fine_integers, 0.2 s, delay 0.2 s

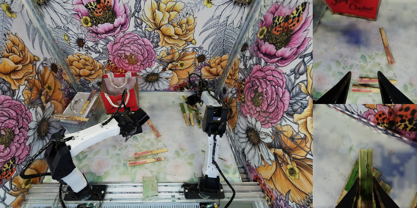R 579 -306 65, 46 35 -81, 52 -85 -7, 28. L 291 72 157, 47 7 -88, 24 -97 5, 59. Camera -134 -59 878, 65 -1 -76, -1 -100 0
57940,-30558,6473,-26981,-7254,-8280,2769,29062,7249,15696,-30058,-3840,-7740,5874

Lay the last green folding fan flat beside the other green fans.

61427,-34500,7044,-28370,-4706,-9428,2362,30878,3806,12182,-28926,-5145,-7688,5889
